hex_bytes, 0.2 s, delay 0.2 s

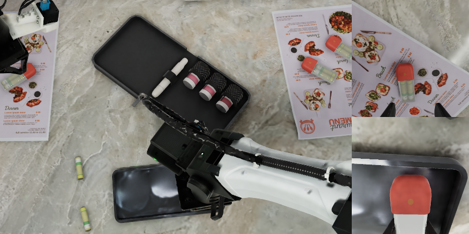R 57 833 169, 0 100 2, 98 -1 18, 25. L -299 764 409, 8 100 2, 53 -2 -85, 41. Camera 850, 0 93 36, 100 0 0

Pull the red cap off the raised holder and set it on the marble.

8117FD7068898207FCFFF8027FB8008087FD8008C7
